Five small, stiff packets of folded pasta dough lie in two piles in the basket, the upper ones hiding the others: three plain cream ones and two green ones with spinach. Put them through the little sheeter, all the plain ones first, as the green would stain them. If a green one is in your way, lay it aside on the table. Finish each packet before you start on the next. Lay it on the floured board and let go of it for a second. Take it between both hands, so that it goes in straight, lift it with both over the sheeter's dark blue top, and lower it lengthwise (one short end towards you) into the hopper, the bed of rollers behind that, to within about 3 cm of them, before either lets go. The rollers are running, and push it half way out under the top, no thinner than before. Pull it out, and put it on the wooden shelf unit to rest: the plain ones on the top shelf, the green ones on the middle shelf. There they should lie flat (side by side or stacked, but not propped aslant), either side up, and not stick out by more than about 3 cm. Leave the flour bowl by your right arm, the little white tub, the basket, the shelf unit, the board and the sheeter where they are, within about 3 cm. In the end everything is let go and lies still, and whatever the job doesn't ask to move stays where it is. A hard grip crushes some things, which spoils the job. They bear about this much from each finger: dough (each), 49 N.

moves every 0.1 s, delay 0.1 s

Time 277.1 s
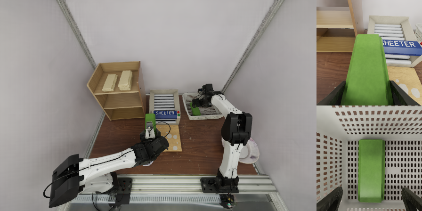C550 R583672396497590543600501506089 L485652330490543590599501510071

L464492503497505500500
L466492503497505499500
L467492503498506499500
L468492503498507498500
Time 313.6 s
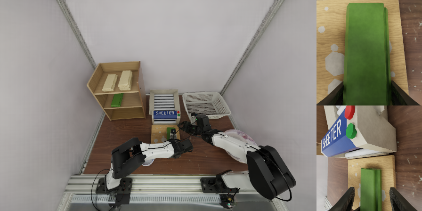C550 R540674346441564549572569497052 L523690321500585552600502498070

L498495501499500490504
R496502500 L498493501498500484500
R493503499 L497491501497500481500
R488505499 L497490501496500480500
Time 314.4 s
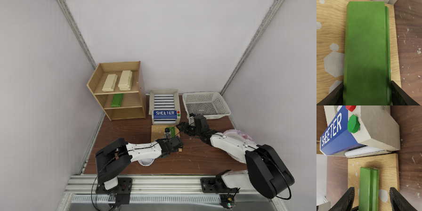C550 R537675345441564549573568498052 L521688321524584548597474496070

R487506502 L501490500498499486500
R488506501 L501490500498499487500
R488506501 L501489500497499485500
R488506501 L501488500497499483500
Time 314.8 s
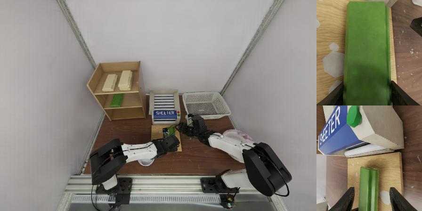C550 R534676345441564549573568498052 L520687321534582547593464496070

R490505501 L502489500497499486500
R492505501 L503490500498498491500
R495503502 L503491500499498494500
R495504501 L503492500499498495500
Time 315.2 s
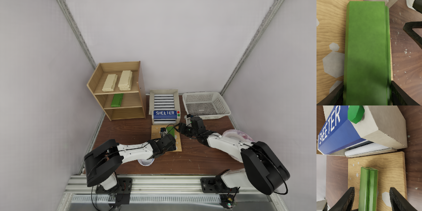C550 R533677345441564550573568498052 L520687321540580545590457496070

R495504501 L503492500499498495500
R495504501 L503492500499498495500
R496503500 L503492500499498496500
R497501500 L503493500500499497500
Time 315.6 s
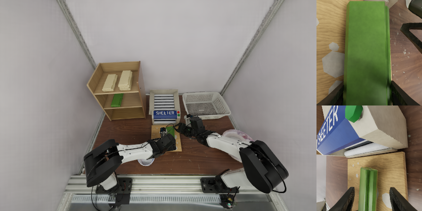C550 R532678345441564549573569497052 L520686321541579545589455498070

L503494500
L502495501
L502496501
L502496501
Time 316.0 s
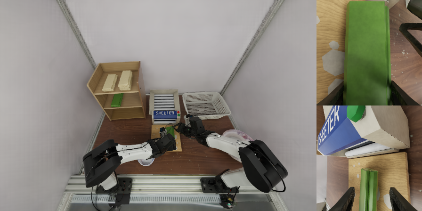C550 R532677346441564550572569497052 L520686321542579544589454500070

L503496501
L502496502
L503496502
L503496502
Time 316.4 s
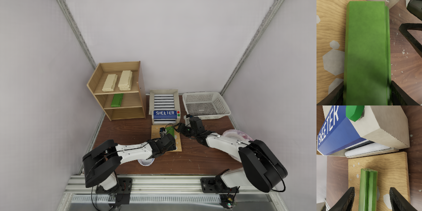C550 R532678346441564550572569497052 L520686321542580544589454500070

L503496502
L503496502
L502497502
L502497502
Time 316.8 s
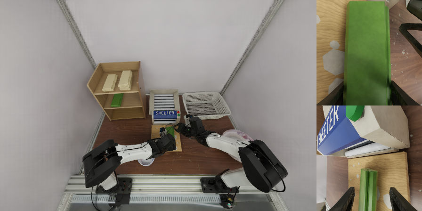C550 R532678346441564550572569497052 L520686321542580544589454500070

L502497502
L502497502
L502497502
L502497502
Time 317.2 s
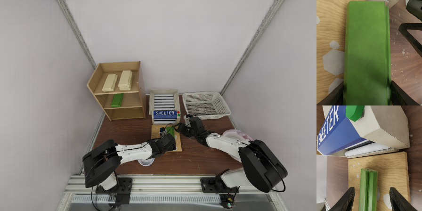C550 R532678346441564550572569497052 L520685321542579544589454499070

L502497502
L502497502
L501497502
L501498502
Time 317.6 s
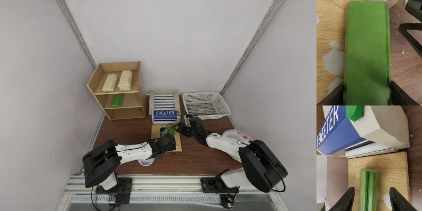C550 R532678346441564550572569497052 L520685321542579544589454499070

R496504500497502501500 L501498502
R492507499495503501500
R489510500495504501500
R488507502497504502500
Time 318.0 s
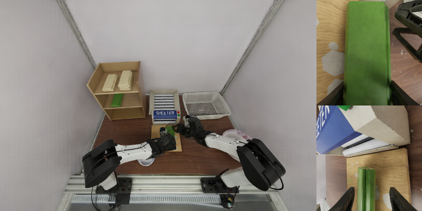C550 R530681344442567547573568493052 L520685321542579545588453499070

R488503506499504502500
R489499508501504503500
R492495509502503503500
R493494509503502503500
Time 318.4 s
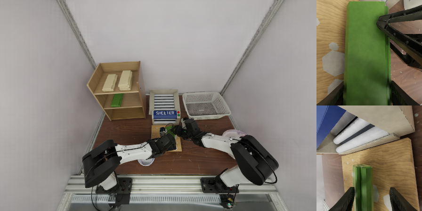C550 R527685343443568545573568490052 L520685321542579545589453499070

R492495509503502502500
R491497508503502502500
R490498508502502502500
R492496508502502502500
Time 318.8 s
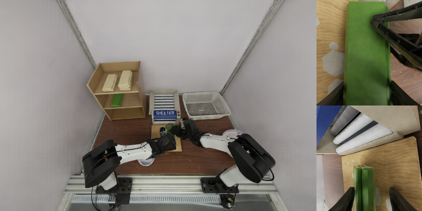C550 R526686343442568546572568490052 L520685321542579545589454499070

R495495508502502502500
R497493508
R498493508502501501495
R498493508502501501495
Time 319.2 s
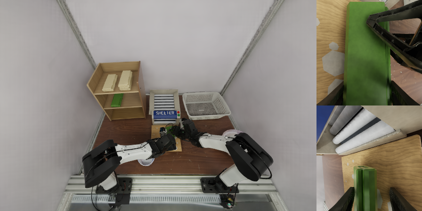C550 R525686343442567546572569490050 L520685321542579545589454499070

R498494507502501501494
R499495506501501501494
R499495505501501501494
R500497504
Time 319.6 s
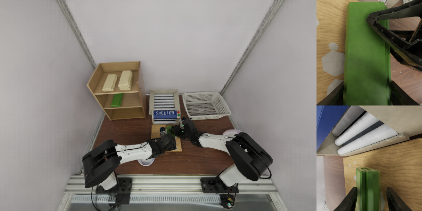C550 R524685345442566547571569490041 L520685321542579545588453499070

R500498502
hold
hold
R500500500500500500495
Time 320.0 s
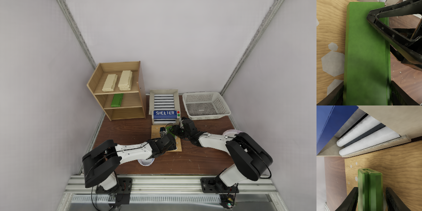C550 R524685345442566548571570490040 L520685321542579545588453499070

R500500500500500500495
R500500500500500500494
R500500500500500500494
R500500499500500500494
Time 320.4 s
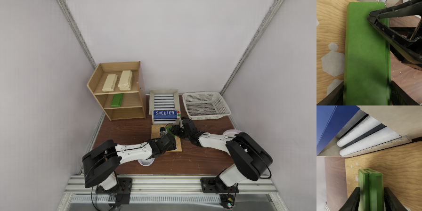C550 R524684345442566548571570491032 L520685321542579545588453499070

R501501499500500500494
R501502499500500500494
R501502499500500500495
R501502498500500500507
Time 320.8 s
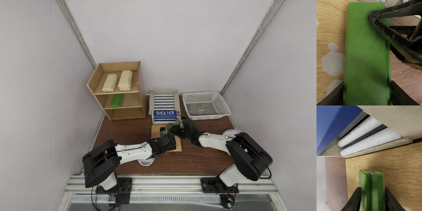C550 R524684345442566548571570491031 L520685321542579545588453499070

R501502499
R501502499
R501501499
R500501499
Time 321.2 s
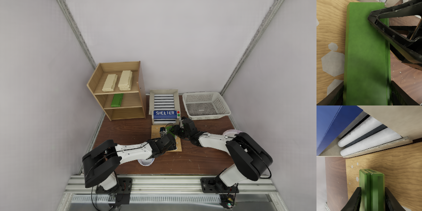C550 R524684345441565548571570491031 L520685321542579545588453499070

R501501499
R501502499
R501502499
hold
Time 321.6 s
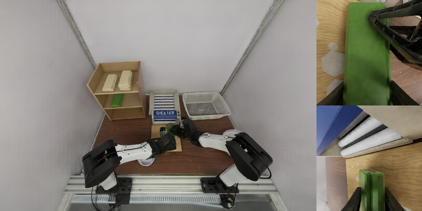C550 R524684345441565548571570491031 L520685321542579545588453499070

R500501499
R501501499
hold
hold
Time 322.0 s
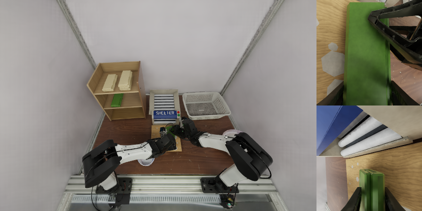C550 R524684345441565548571570491031 L520685321542579545588453499070

hold
hold
hold
hold
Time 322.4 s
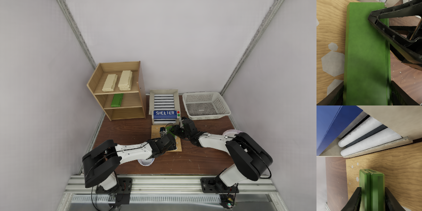C550 R524684345441565548571570491031 L520685321542579545588453499070

hold
hold
hold
hold
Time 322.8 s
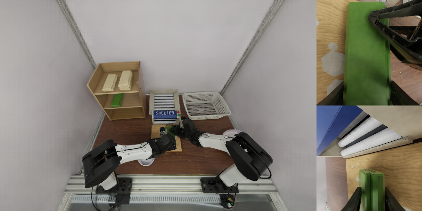C550 R524684345441565548571570491031 L520685321542579545588453499070

hold
hold
hold
hold
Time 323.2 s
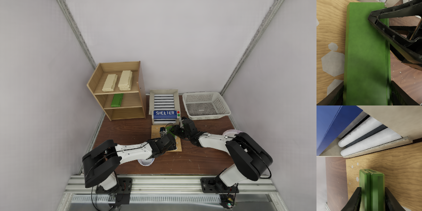C550 R524684345441565548571570491031 L520685321542579545588453499070

hold
hold
hold
hold
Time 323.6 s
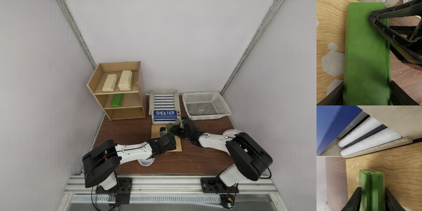C550 R524684345441565548571570491031 L520685321542579545588453499070

R500496500 L499496499
R500490501501500501500 L499491498501500502500
R500480501502500503500 L499481499502500503500
R499470501503500505500 L498473500503500505500
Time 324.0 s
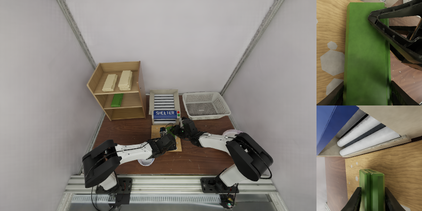C550 R524684345442566548571570490031 L521684321542579544588453499070

R498458502505500506500 L496462501505500507500
R497450503506500508500 L494455502506499508500
R496443505507500509500 L493448503507499510500
R495439505507499510500 L492444503508499511500
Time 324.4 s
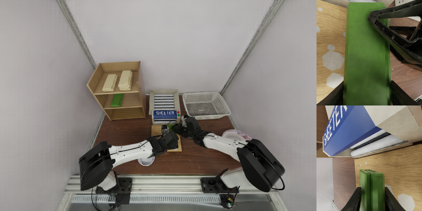C550 R525672345439560552567574492031 L522672321539580546590458498070

R494443509506499510500 L490448507508500511500
R493448512505499509500 L488453510507500511500
R490459521504499508500 L485464518506501510500
R488466528504499508500 L485471525506501509500
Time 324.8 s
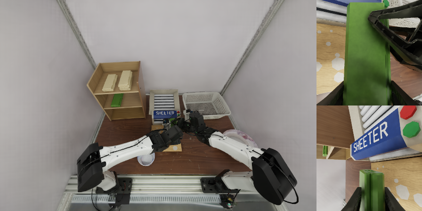C550 R524656348434552555560580497031 L521658324532580551594465497070

R487477536504498507500 L485482533506502508500
R487486541504499506500 L486490538505503508500
R488492544504499505500 L488497541504503507500
R488494545504499505500 L489498542504503507500
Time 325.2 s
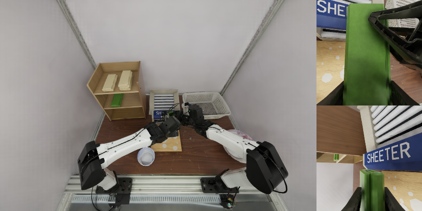C550 R520651359431547555555583499030 L517653335528579554595469496070

R488494546505499505500 L489498543504503506500
R488493547506499505500 L489498544505504506500
R489492547506500504500 L490498544505504505500
R489491547506500504500 L490497544505504505500
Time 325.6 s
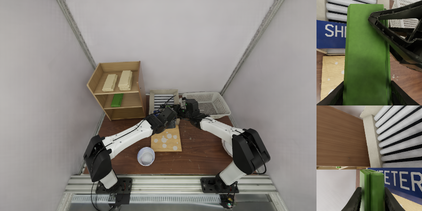C550 R517652373429543556552585500030 L514654349525579556596473496070

R490490548506500504500 L491497545505504505500
R490491548507500505500 L491498545504504505500
R490492548506499505500 L491499544504504505500
R489493547506499505500 L491499543504503505500
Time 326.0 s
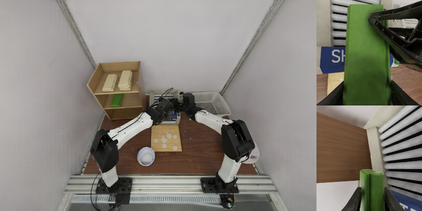C550 R514651387428539557549587502030 L511653363523578558597476495070

R488492546506499505500 L490499543504503505500
R489493546506499505500 L491500543503503504500
R490496546506499505500 L492502542503504504500
R489498545506499505500 L492504541503503504500
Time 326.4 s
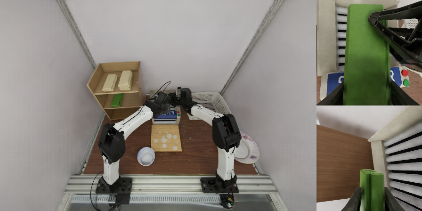C550 R511650401427534559546589506030 L507653377519576562598480494070

R490500544506499505500 L492506540502503505500
R490501544506499506500 L492506540502503505500
R491504540506499505500 L493509537502503504500
R491507536505499505500 L493513532502503504500
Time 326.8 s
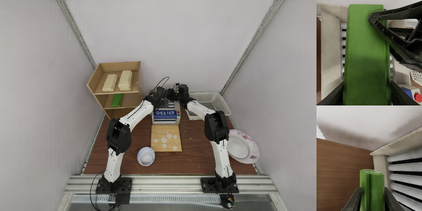C550 R508651415425528560541591509030 L504655391516575564599485493070

R493516526504499504500 L496521522501503503500
R496521520504499503500 L499526516501503502500
R500516513504500502500 L502521509501504501500
R501514510505500502500 L503520506502504501500
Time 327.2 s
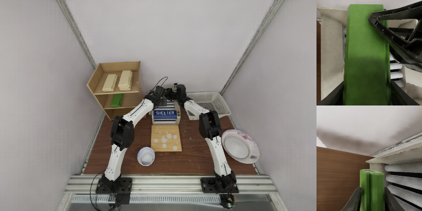C550 R506658420424527560539592508030 L502662396514576564599487494070

R500513507506500502500 L503519504502504501500
R501514506506500502500 L504519503502503501500
R500513505505499502500 L503518501501503501500
R500511504505499501500 L503517501
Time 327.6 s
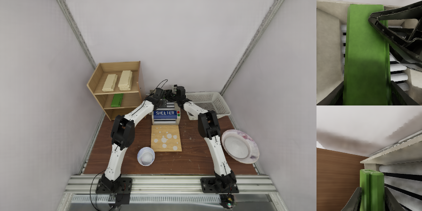C550 R506661421424526560539592509030 L502666397514575564599488493070

R500511504505499501500 L502516501
R500511504505500501500 L502517501
R500510504505500501500 L502515501
R500511504505499501500 L503515501
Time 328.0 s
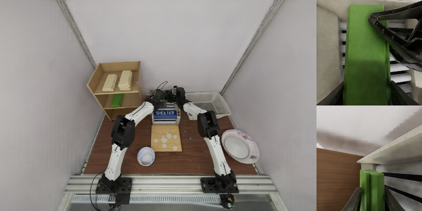C550 R506664421424526560539592509030 L502668397514575565599488492070

R500511504505499501500 L503516501
R500511504505499501500 L503515501
R500509504504499501500 L502514500
R500507504504499501500 L502511500
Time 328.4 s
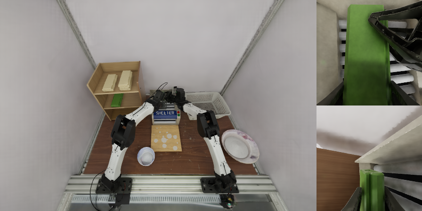C550 R506666421424526560538592509030 L502670397514575565599488492070

R500505504505499501500 L502510500
R500504504505500501500 L502509500
R500505504505500501500 L503509500
R500504503504500501500 L503508499
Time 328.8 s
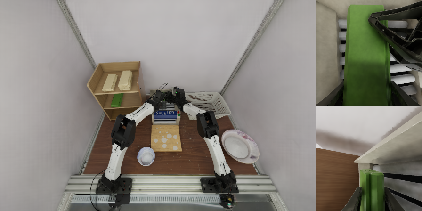C550 R506666421424525560538592510030 L502671398514574565599488492070

R501502502503500500500 L502506499
L501503499
R501497501
R501497501 L501501498
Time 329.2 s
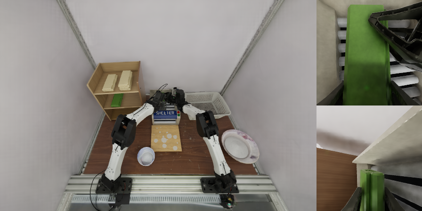C550 R506667422424523561537592511030 L502672398514574566599489491070

R500498501 L501501498
L501502498
L501502498
L500501498
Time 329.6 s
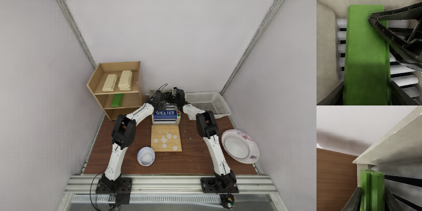C550 R506667422424523561538592512030 L502672398515574566599488491070

L500501498
R500498500 L500501498
R499498500 L500501498
L500501498
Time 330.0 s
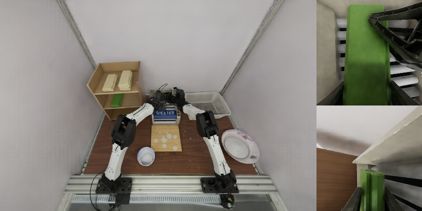C550 R506667422424523561538592512030 L502672398515574565599488491070

L500501498
L500501498
L500501498
L500501498
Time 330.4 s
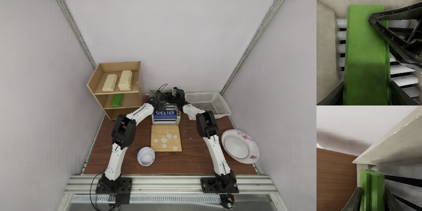C550 R506667422424523561538592512030 L502672398515574565599488491070

hold
L500501498
hold
hold
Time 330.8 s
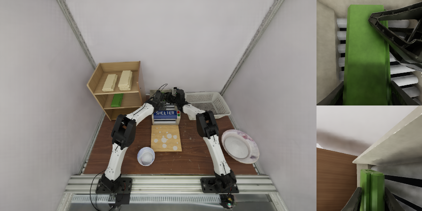C550 R506668422424523561538592512030 L502672398515574565599488491070

R500498500
R500498500
R500498500
R500498500
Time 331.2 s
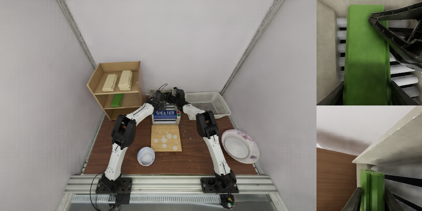C550 R506668422424524561538592512030 L502672398515574565599488491070

R500498500
R500498501
R500498500
R500498500
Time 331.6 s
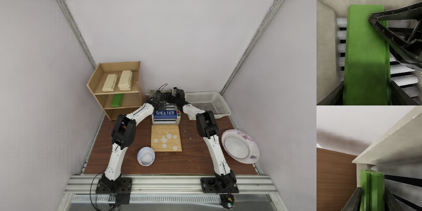C550 R506668422424524561538592512030 L502672398515574565599488491070

R500498500
R500498500
R500498500
R500498500
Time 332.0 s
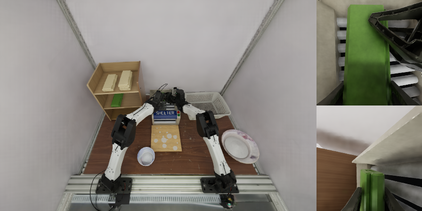C550 R506668422424524561538592512030 L502672398515574565599488491070

R500498500
R500498500
R500498500
R500498500
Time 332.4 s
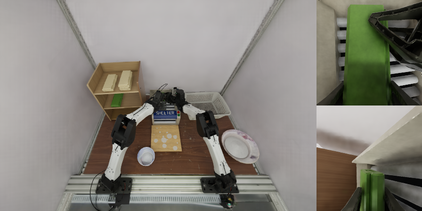C550 R506668422424524561538592512030 L502672398515574565599488491070

hold
hold
hold
hold
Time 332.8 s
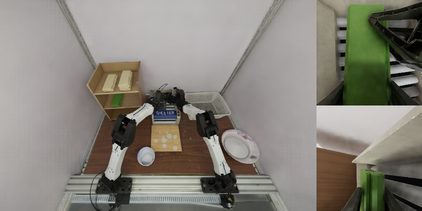C550 R506668422424524561538592512030 L502672398515574565599488491070

hold
hold
hold
hold
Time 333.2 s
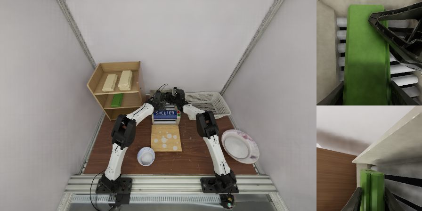C550 R506668422424524561538592512030 L502672398515574565599488491070

hold
hold
hold
hold
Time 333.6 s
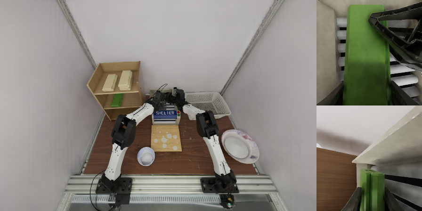C550 R506668421424524561538592512030 L502672398515574565599488491070

hold
hold
hold
hold
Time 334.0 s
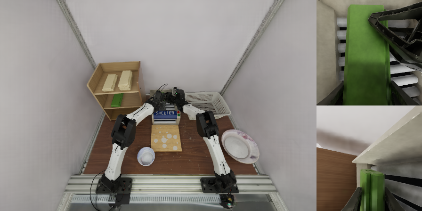C550 R506668421424524561538592512030 L502672398515574565599488491070

R500499500501500501514
R501499500501500501508
R504497501
R507495501 L500497504502498497500
